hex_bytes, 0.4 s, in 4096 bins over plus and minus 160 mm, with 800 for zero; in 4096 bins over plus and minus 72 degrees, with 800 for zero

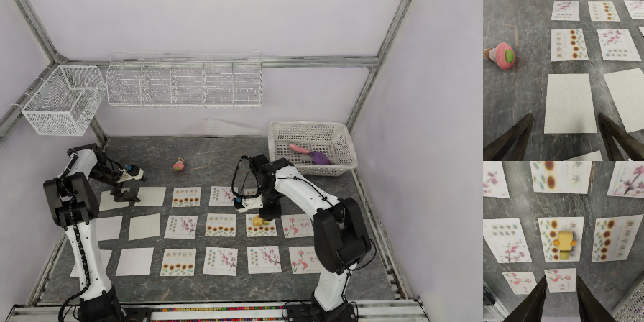R 98 792 410, 1 100 0, -1 0 100, 40. L -392 842 539, 72 70 0, 0 0 -100, 91. Camera 883, 1 78 63, 100 -1 0

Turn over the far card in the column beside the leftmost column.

8008008008008008008E28087FE802800800800001
